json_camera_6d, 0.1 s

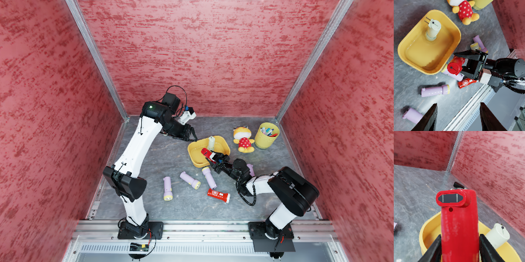R 70 130 862, -72 -47 50, 60 -79 13, 39. L -27 34 729, 58 44 69, 72 11 -68, 47. Camera 901, 2 -63 -78
{"right": {"position": [0.070, 0.130, 0.862], "rotation": [-0.334, -0.394, -0.856, 0.602, -0.788, 0.127], "gripper": 0.039}, "left": {"position": [-0.027, 0.034, 0.729], "rotation": [0.378, -0.892, 0.249, 0.721, 0.114, -0.683], "gripper": 0.047}}

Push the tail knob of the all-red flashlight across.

{"right": {"position": [0.078, 0.111, 0.829], "rotation": [-0.278, -0.290, -0.916, 0.630, -0.775, 0.054], "gripper": 0.000}, "left": {"position": [0.003, 0.041, 0.744], "rotation": [0.448, -0.860, 0.243, 0.682, 0.154, -0.715], "gripper": 0.047}}
